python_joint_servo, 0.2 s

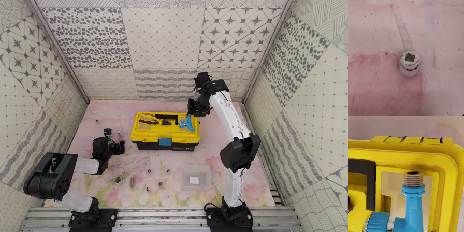R joints 18 114 128 -84 -11 19, 402 -148 250, 26 28 -93, 3 -96 -28, 34. L joints -5 90 21 37 -4 -3, 367 282 44, 85 -1 -53, 1 -100 3, 92. Camera -140 -52 873, 65 -1 -76, 0 -100 0
right.servo_j([0.306, 1.982, 2.227, -1.469, -0.185, 0.325])
right.gripper.move(0.034)
left.servo_j([-0.095, 1.568, 0.369, 0.643, -0.075, -0.057])
left.gripper.move(0.092)

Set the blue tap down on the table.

right.servo_j([0.308, 2.002, 2.161, -1.413, -0.184, 0.316])
right.gripper.move(0.033)
